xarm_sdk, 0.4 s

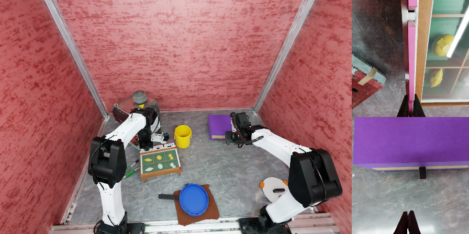R 390 -253 114, 50 -4 -87, -7 -100 1, 0. L 352 212 113, -3 9 -100, -99 -16 1, 3. Camera -99 62 803, 70 -1 -71, -4 -100 -2
right.set_servo_cartesian([390.3, -253.0, 113.6, 179.4, -29.9, -3.6])
right.set_gripper_position(0)
left.set_servo_cartesian([352.4, 212.5, 112.9, 179.3, 5.2, -81.1])
left.set_gripper_position(29)

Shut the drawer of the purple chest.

right.set_servo_cartesian([390.0, -253.1, 113.7, 179.5, -29.9, -3.6])
left.set_servo_cartesian([351.5, 212.6, 108.1, 179.2, 0.9, -80.5])
left.set_gripper_position(0)
